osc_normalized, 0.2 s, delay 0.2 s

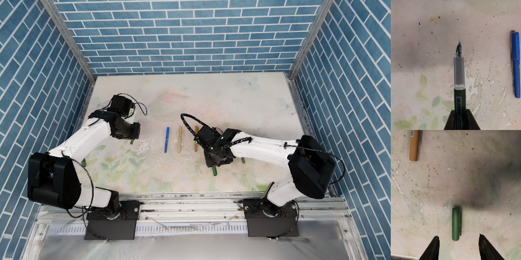R 183 -104 76, 22 6 -97, 17 -98 -2, 41. L 295 244 116, 35 -5 -94, -11 -99 2, 10. Camera -182 -33 898, 53 1 -85, -1 -100 -2

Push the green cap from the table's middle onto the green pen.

[-0.002, 0.000, 0.002, 0.004, -0.003, 0.001, 0.08, 0.007, 0.002, 0.000, 0.001, 0.006, 0.006, 1.00]
